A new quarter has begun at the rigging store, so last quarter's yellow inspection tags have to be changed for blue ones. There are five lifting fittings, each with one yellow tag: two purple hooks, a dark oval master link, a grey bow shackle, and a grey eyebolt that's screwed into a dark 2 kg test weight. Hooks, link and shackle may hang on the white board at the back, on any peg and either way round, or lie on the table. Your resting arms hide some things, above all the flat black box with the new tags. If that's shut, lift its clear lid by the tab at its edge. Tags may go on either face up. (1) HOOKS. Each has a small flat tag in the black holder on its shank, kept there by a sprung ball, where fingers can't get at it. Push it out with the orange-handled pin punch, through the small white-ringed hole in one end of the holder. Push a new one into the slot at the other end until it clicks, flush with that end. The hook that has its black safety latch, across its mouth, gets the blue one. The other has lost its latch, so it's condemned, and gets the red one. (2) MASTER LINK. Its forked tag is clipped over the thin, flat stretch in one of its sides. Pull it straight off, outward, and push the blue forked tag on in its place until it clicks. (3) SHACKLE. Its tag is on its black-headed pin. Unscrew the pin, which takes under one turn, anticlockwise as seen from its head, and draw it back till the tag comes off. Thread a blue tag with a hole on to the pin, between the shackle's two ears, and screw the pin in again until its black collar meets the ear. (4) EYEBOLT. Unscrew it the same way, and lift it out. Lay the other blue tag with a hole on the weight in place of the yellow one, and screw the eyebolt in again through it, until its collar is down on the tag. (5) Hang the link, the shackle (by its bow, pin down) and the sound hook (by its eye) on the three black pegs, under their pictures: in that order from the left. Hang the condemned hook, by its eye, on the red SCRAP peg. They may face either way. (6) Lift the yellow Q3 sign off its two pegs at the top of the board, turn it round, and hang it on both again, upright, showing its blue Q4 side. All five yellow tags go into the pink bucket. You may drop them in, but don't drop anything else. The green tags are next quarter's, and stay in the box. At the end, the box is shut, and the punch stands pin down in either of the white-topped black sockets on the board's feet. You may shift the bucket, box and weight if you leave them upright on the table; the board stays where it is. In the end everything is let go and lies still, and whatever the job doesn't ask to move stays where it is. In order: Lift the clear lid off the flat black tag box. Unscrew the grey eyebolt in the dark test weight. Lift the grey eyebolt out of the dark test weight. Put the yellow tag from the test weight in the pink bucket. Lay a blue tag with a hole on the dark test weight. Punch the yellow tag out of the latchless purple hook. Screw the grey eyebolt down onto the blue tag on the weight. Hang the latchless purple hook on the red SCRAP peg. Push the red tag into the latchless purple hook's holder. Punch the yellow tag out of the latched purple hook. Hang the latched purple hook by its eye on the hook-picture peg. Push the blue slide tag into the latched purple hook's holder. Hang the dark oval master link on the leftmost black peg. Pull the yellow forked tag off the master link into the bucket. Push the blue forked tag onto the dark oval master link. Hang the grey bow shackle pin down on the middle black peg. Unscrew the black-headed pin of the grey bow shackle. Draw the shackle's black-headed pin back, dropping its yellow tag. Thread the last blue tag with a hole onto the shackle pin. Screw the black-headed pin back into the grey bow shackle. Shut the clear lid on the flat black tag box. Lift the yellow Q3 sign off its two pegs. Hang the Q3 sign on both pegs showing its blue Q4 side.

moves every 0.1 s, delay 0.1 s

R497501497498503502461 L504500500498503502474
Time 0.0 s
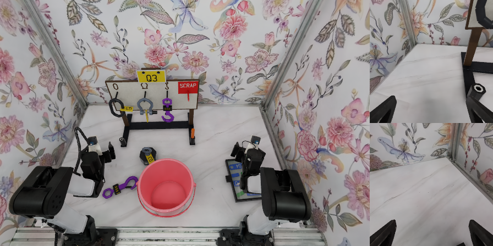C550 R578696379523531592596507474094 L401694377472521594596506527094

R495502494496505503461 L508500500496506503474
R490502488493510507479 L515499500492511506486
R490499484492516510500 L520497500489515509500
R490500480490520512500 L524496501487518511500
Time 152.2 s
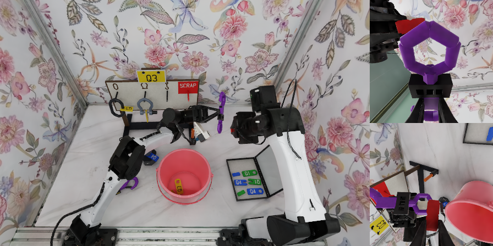C550 R542635357470580552506556418015 L537638382591461484541575552020

R454467517510491521490
R468477519509493517490
R481484516508495513490
R485487513508495510490
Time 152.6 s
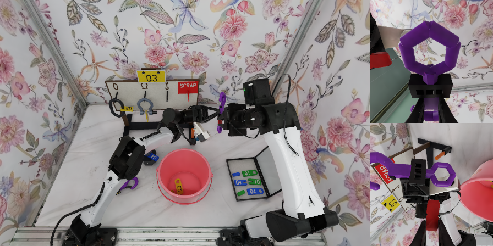C550 R532629361456572554502561421015 L537638382591461484541575552020

R489493511507496508490
R493497510505496506490
R496498509505497505490
R496495508506497505490
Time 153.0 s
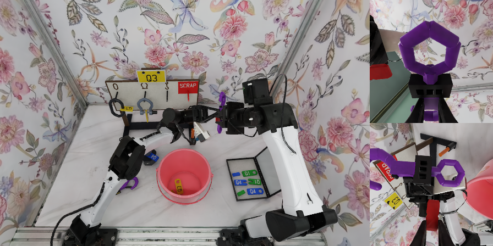C550 R531630363454570555501562421015 L537638382591461484541575552020

R495495506505496505490
R494492504506496505490
R494490503506496504490
R493491503506496504490
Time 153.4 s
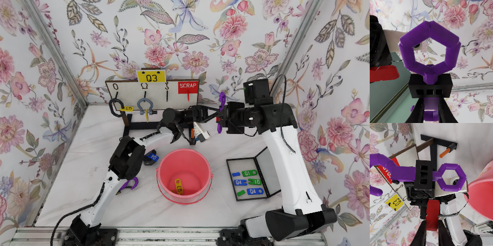C550 R532631364454570555500562421015 L537638382591461484541575552020

R493491502505496504490
R494492501505496503490
R496492500504497502490
R498495499503498501490
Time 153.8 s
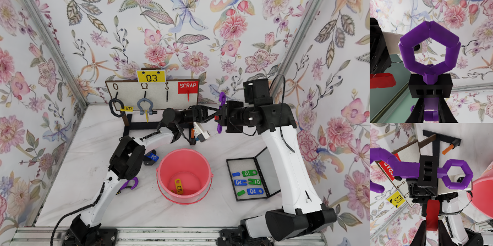C550 R530630365450567555500564423015 L537638382591461484541575552020

R500496498
R501498498
hold
hold
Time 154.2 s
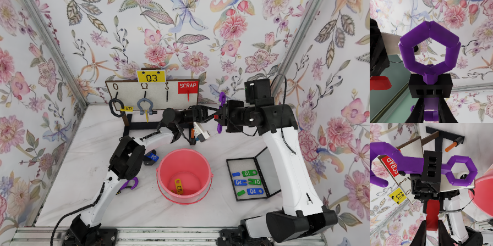C550 R530629365449565556500566425015 L537638382591461484541575552020

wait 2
R502503503
R503504505499500501490
R504506507
R503507509499499502490
R500506508
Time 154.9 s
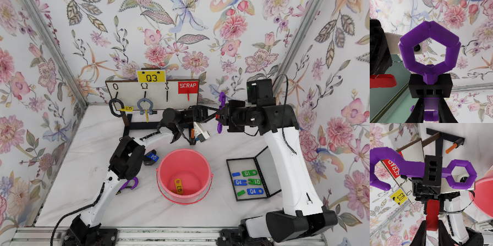C550 R532629366449565557499566425015 L537638382591461484541575552020

R500506509499498502490
R500507510499498503490
R500508509
R499507507
